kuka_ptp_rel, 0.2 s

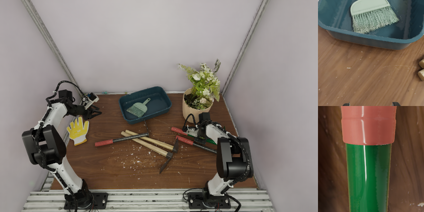R joints 0 94 53 -32 0 -69, 335 -307 27, 30 0 -95, 88 -38 28, 22. L joints 16 109 92 -52 46 61, 441 306 172, 44 -62 -65, -81 -58 1, 35. Camera -127 -70 883, 65 1 -76, 0 -100 -1

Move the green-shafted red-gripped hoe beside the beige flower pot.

R: PTP_REL {A1 0.01, A2 0.82, A3 -0.06, A4 0.50, A5 0.08, A6 -0.01}
R: GRIP(0.0)
L: GRIP(36.1)
